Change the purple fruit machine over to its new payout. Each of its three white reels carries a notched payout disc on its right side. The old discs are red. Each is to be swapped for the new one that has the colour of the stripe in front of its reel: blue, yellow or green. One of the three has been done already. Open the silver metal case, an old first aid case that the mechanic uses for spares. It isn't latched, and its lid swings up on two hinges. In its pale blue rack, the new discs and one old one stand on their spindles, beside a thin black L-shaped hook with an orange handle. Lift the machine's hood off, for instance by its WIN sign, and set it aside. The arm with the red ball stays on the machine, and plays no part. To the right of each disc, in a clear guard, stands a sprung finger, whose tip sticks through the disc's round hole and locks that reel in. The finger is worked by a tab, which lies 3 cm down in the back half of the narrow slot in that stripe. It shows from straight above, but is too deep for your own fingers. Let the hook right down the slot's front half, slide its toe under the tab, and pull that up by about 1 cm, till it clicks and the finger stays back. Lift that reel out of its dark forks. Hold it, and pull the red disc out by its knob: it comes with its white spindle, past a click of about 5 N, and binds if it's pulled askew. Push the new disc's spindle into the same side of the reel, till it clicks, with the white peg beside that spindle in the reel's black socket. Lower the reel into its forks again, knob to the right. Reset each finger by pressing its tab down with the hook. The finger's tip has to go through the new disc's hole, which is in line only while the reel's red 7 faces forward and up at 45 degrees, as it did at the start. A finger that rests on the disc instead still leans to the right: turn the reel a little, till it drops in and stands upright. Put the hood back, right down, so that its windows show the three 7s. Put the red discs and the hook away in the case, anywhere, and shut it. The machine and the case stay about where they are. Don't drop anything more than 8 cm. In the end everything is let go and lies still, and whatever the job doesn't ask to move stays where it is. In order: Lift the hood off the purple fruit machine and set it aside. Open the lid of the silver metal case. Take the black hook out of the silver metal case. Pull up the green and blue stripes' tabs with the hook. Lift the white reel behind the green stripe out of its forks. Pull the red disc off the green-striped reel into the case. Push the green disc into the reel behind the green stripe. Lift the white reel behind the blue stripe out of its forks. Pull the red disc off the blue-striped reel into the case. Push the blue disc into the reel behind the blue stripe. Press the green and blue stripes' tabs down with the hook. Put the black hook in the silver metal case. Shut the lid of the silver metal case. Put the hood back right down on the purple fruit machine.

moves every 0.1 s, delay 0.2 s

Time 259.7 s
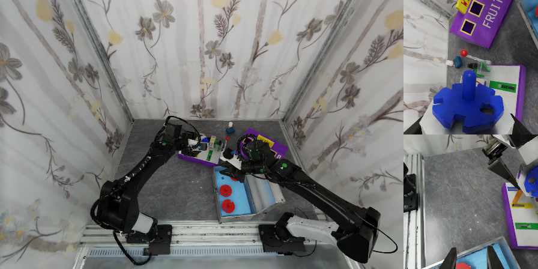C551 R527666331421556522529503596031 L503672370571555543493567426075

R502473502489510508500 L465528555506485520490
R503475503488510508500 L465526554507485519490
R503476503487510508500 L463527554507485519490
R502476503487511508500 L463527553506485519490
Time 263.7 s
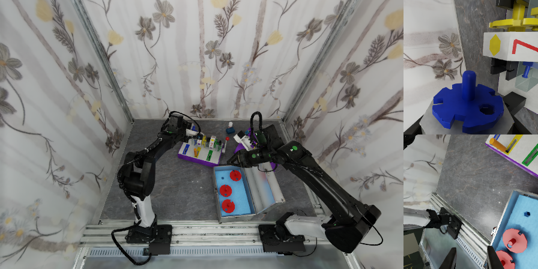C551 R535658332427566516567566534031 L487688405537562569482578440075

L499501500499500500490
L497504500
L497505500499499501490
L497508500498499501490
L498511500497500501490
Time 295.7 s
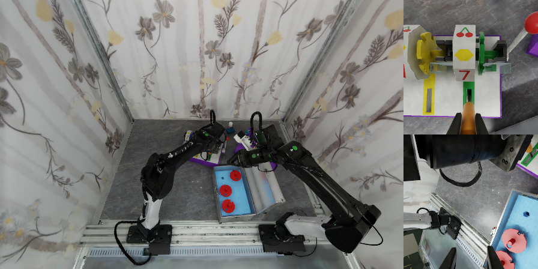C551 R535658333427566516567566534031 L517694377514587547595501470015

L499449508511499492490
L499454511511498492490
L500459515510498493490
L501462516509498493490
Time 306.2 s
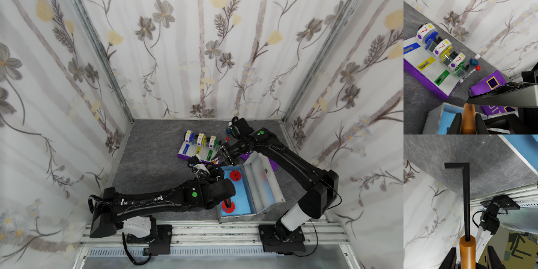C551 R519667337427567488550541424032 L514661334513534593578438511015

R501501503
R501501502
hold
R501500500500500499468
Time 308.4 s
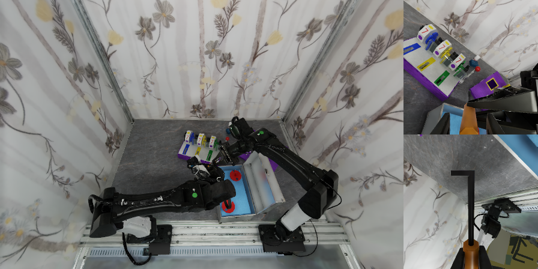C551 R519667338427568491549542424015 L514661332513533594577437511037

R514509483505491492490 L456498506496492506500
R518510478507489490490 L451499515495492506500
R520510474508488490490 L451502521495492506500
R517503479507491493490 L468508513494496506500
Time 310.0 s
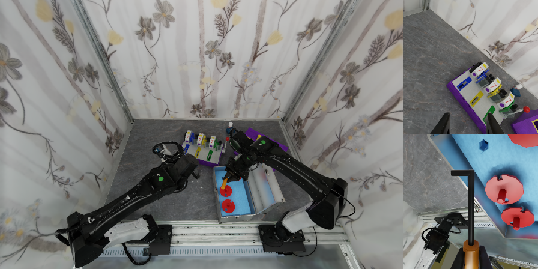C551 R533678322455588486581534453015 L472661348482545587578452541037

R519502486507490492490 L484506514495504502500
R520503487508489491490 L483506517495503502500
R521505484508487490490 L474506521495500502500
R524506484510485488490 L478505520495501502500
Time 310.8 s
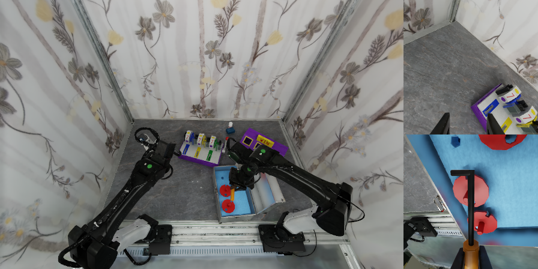C551 R540683314474596490594523476015 L453664358469551580576463553037

R529508494513482483490 L508499505500505498500
R527511496511484485490 L507499505500504498500
R524514498510486487490 L507499505500504498500
R518516501508490491490 L505498504500503498500
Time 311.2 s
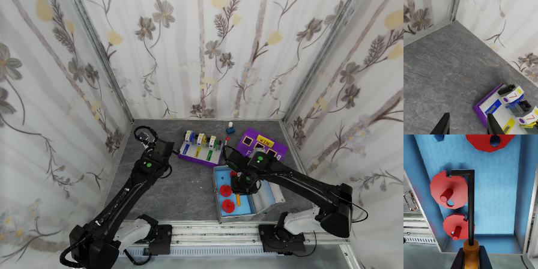C551 R546688310491600498600509497015 L453664359471552580577464552037

R513515502506493494490 L503497503
R507511503505495498490 L501497502
R504506504505496499490 L500496501
R503504503504497500490 L500497501
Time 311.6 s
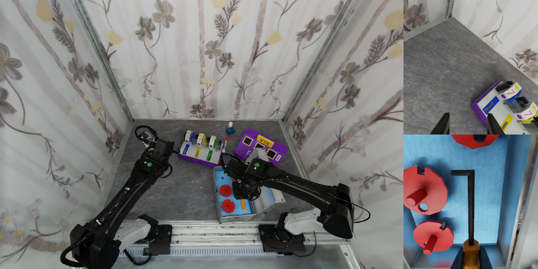C551 R551695309500600500600500504015 L454665359474553580578463550037

R502503502504497500490 L500497501
R503504501503498500490
R503504501503498500490
R504504501503498500490
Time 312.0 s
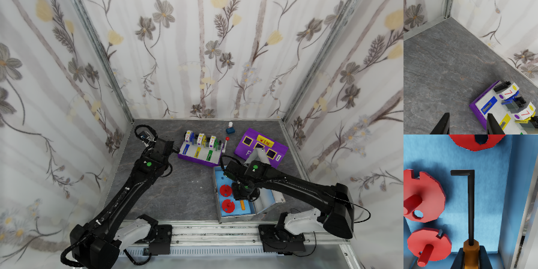C551 R550698310500600502600500505015 L455664360474553581578462550037

R504502501503498500490
R503499501503498500490
R503497502503498500490
R503496501
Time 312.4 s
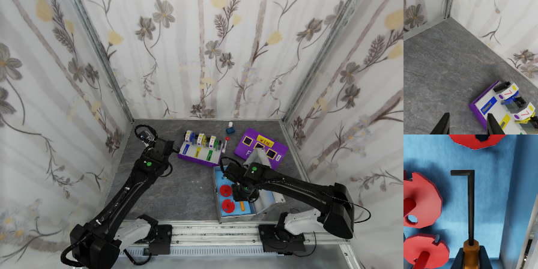C551 R551700310500600502600500505015 L455664360474553581578462550037

R504496501
R505496500
R505496500
R505496500
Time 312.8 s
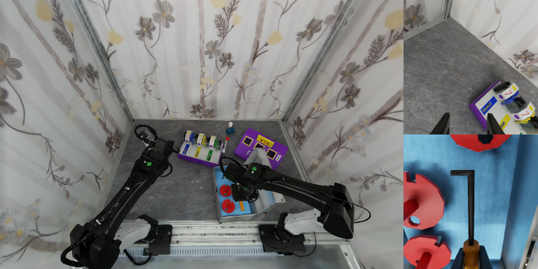C551 R550700310499600503600500505015 L455664360474553581578462550037

R504498500
R503499500
R502500499
R502500499
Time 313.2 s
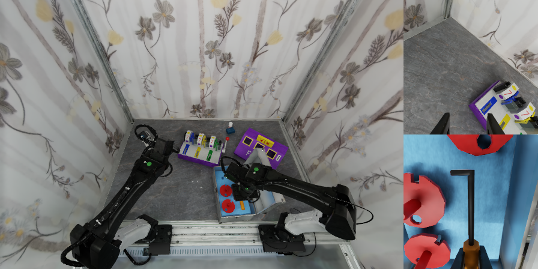C551 R551699311499600505600501506015 L455664360474553581578462550037

hold
hold
hold
hold
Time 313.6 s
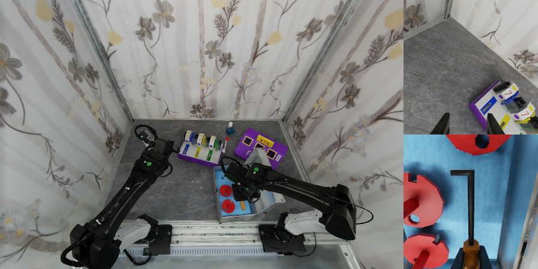C551 R551699310500600505600500507015 L455664360474553581578462550037

hold
R498506500
R497511500502501499490
R497511500
R495511502
R494511505503502501490
R494510505502502501490
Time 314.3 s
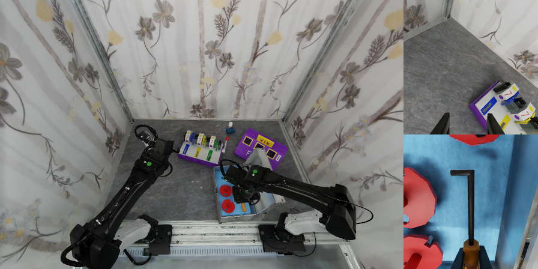C551 R552701309502600505600498508015 L454664360474553581578462550037

R495511504
R494511504
R495510503
R495510503
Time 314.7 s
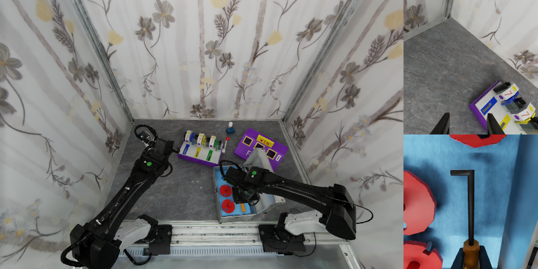C551 R552703309501600506600498508015 L454664360474553581578462550037

R495511503
R496510503
R496508502
R496505503
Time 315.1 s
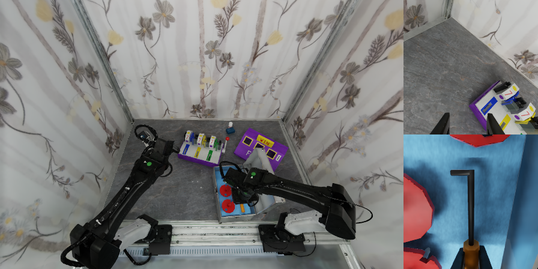C551 R552706310501600506600498508015 L454664360474553581578463550037

R496504502
R497504502
R497504502
R497504502
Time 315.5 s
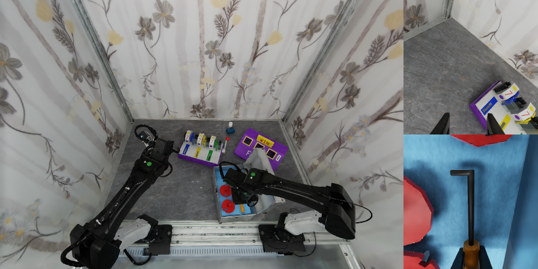C551 R551706310501600507600498508015 L454664360474553581578463550037

R498503501
hold
hold
hold
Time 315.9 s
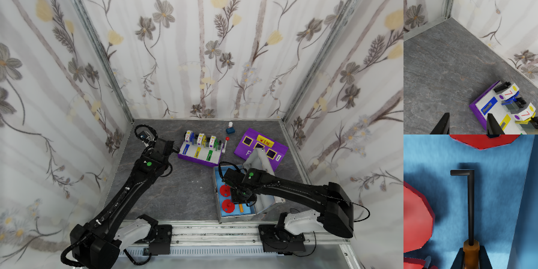C551 R550707310501600507600498507015 L454664360474553581578463550037

hold
R501499500501500499514
R501499500501500500510
R501500500500500500508
hold
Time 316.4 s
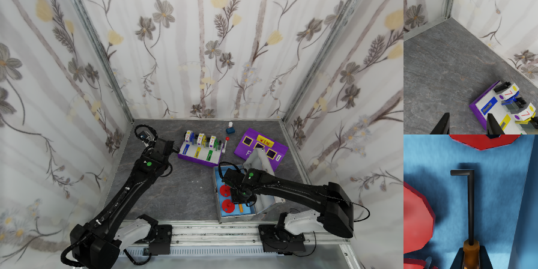C551 R550707310501600507600498507025 L454664360474553581578463550037

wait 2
R501490500
R501481500
R500470500500500500505
R499461501501500501505
R499448501502500502512
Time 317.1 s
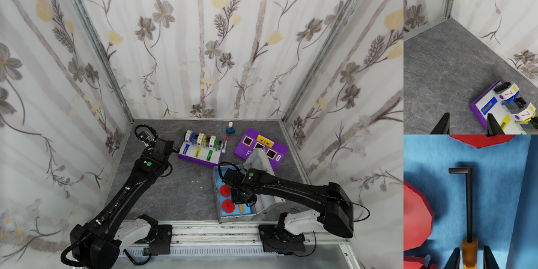C551 R551706310502600507600497507025 L454664360474553581578463550037

R501439499502500502509
R502430501507501504506
R505427502510502506500
R511428503513503508500
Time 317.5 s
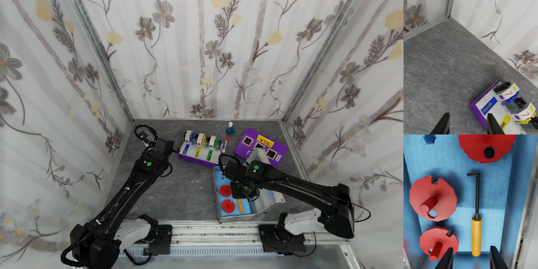C551 R548691312498599510600501507037 L454664360474553581578463550037

R515430505514504510500
R520434507515505512500
R522437508515505513500
R527445509514506514500
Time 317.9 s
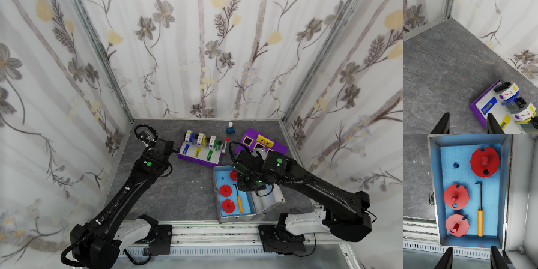C551 R549666314485596525599514505038 L454664360474553581578463550037

R529450511513506515500
R533459512513504517500
R533462512513502519500
R533472512512500521500
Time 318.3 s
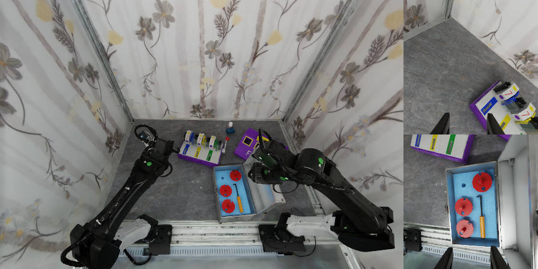C551 R559651317475588540596529498038 L454664360474553581578463550037

R529481512512496523500
R511490508510491517500
R504495508511486518500
R501500511512483519500
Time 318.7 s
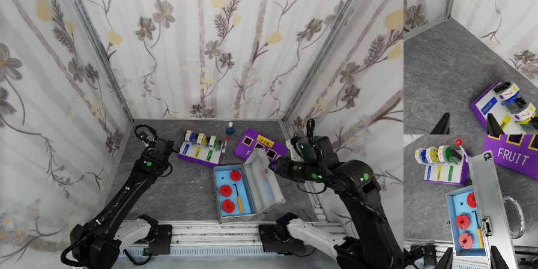C551 R575646320468579553588545486038 L454664360474553581578463550037

R505499511512488516500
R501501508514484516500
R498506506515482516500
R501506505512487514500
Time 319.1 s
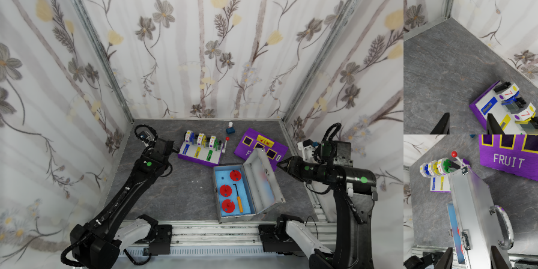C551 R583650323459572556581557486038 L454664360474553581578463550037

R501511506511487514507
R501513507512487514507
R503511506511490512500
R505513507511492511500
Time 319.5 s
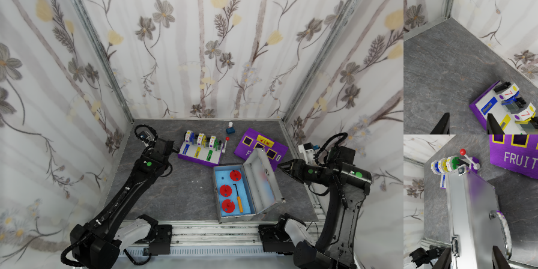C551 R586657325447564556574567493043 L454664360474553581578463550037

R504510508512492510500
R504512507510494511500
R502510506510495509500
R499507506511496507500
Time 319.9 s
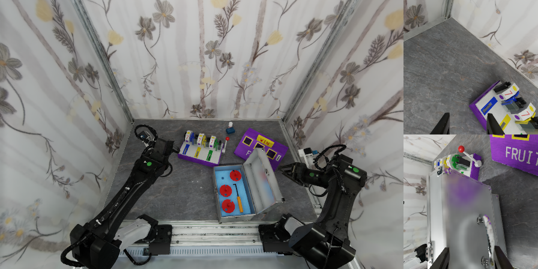C551 R591667327438557554566575496045 L454664360474553581578463550037

R497504505510497505500
R498500506510498504500
R499499506509499503500
R498499506508500503500
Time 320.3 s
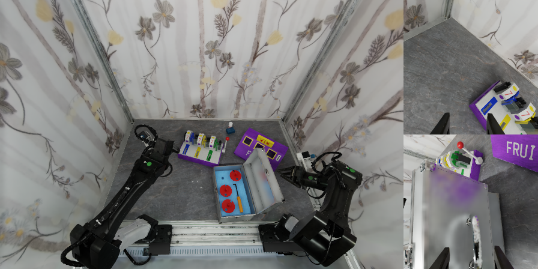C551 R591673327434553553562578499045 L454664360474553581578463550037

R497499505507500503500
R496499505507500503500
R495498505507500503500
R495496505507501504500
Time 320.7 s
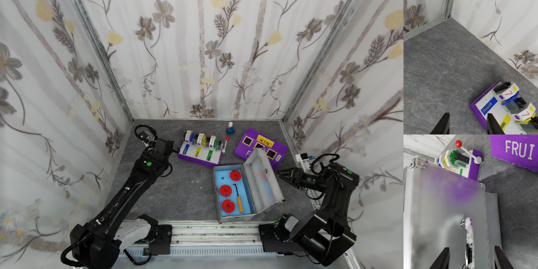C551 R592676327434553553563578500045 L454664360474553581578463550037

R496493505507501504500
R496491505506500504500
R496490505506500504500
R496490504506500504500
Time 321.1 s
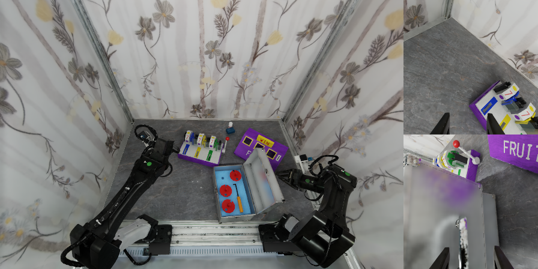C551 R592678327434553554563578501045 L454664360474553581578463550037

R496490504506500504500
R496491503505500504500
R497493502504500503500
R498496501
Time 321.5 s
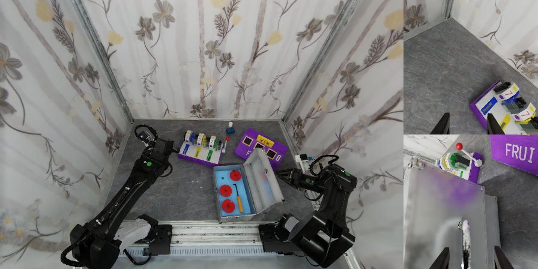C551 R591676328433550556561579503045 L454664360474553581578463550037

R499498500
hold
hold
hold
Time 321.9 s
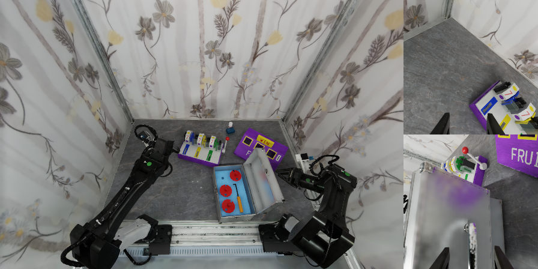C551 R591675329432547557560580505045 L454664360474553581578463550037

hold
R495506497
R491510495500501500500
R488512495
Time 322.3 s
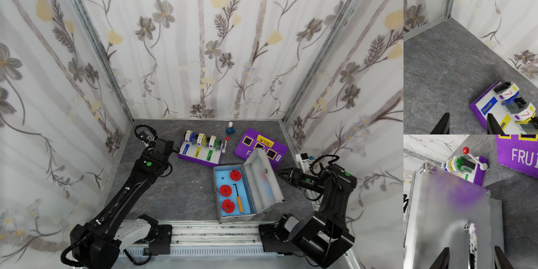C551 R590675329432547557560580506045 L454664360474553581578463550037

R490510497
R495505501
R498504503500503501495
R498504504500503501495
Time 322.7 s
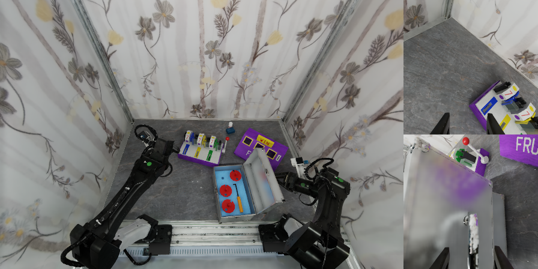C551 R585679325432547556560580506045 L454664360474553581578463550037

R496505503
R496504503500502501495
R497504503500502501495
R497504503
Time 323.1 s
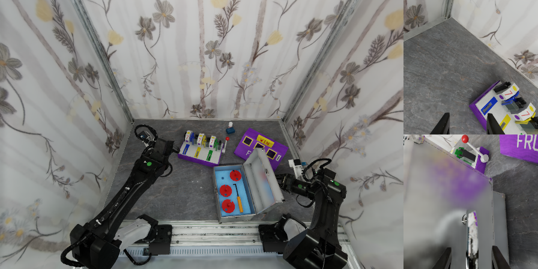C551 R583681325432547557560580506038 L454664360474553581578463550037

R499502504500502500493
R500501503500501500495
R501500503499501500493
R501500503499501500493
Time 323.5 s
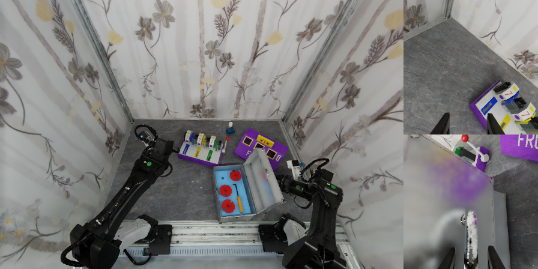C551 R582682325433546558560580506032 L454664360474553581578463550037

R501500503499501500493
R502500503499501500493
R502500503500501500493
R502501502500501499493
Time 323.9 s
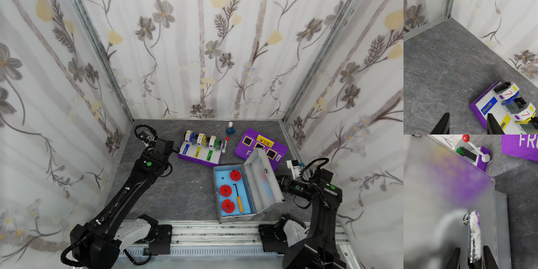C551 R582681325433546558560580506022 L454664360474553581578463550037

R502501502500501499493
R501501501500500499493
R501501500500500499495
R500501500500500499495
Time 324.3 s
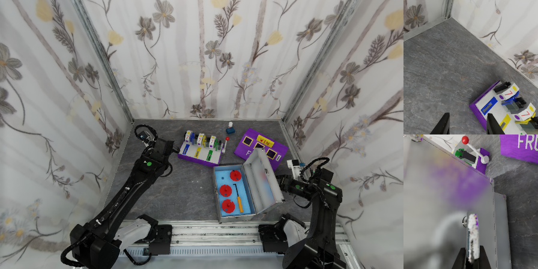C551 R582681326433546559560580505010 L454664360474553581578463550037

R500501500500500499495
R500501500500500499495
R500501499500500500506
hold
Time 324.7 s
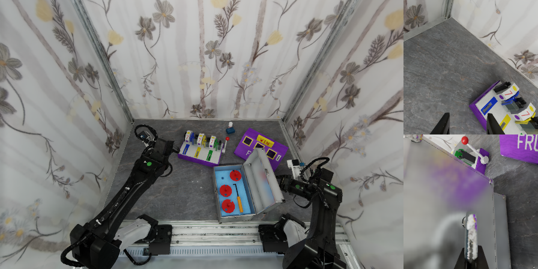C551 R582681326433546559560580505010 L454664360474553581578463550037

hold
hold
R496497499500499498500
R492493499500499497500
R486489498500500495500
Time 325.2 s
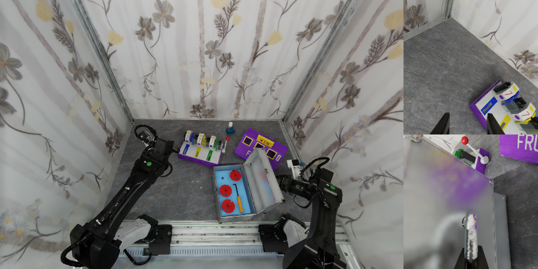C551 R582681326433546559560580505010 L454664360474553581578463550037

R482486497499501494500
R477483497498501494500
R475482498497502495500
R473483499497503495500
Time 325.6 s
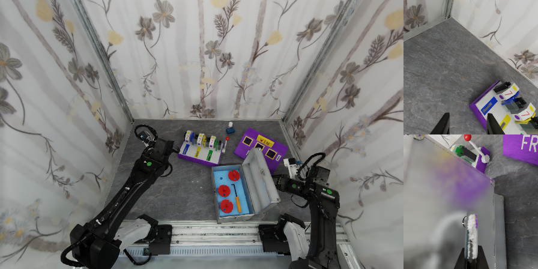C551 R578679325436551558567574509010 L454664360474553581578463550037

R471486498498504495500
R471490498498505495500
R472494498498505494500
R474499498498505492500
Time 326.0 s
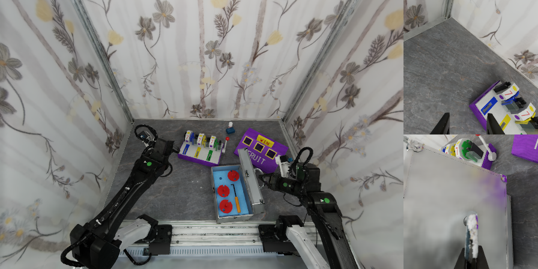C551 R568675325440556558573568510010 L454664360474553581578463550037

R475502498498505491500
R478506498499504491500
R480508499499504491500
R491506500499505493500
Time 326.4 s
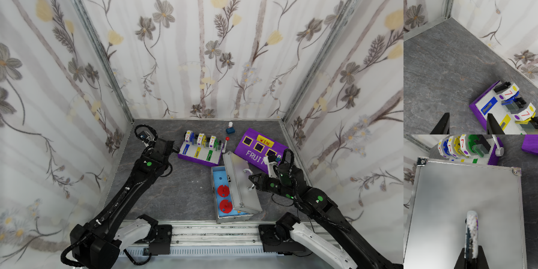C551 R556675324445561557578561510010 L454664360474553581578463550037

R494506500499504493500
R496506500499504493500
R498504500500504494500
R498505500500504494500
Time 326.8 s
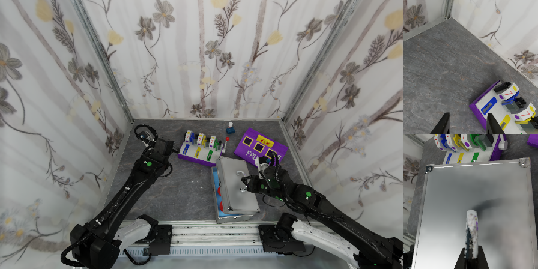C551 R550678323449564557582557510010 L454664360474553581578463550037

R499505500500503495500
R500504501500503495500
R500504501500503495500
R500504501501503495500
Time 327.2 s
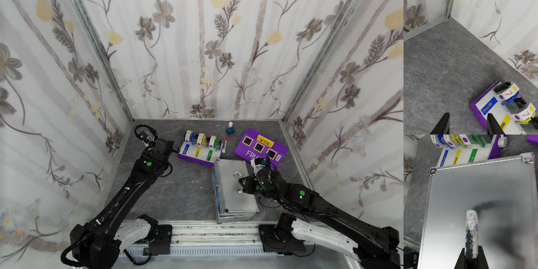C551 R548680323451566557584553509010 L454664360474553581578463550037

R501503501501503496500
R501503501501503496500
R501504501501503496500
R502504502501503496500
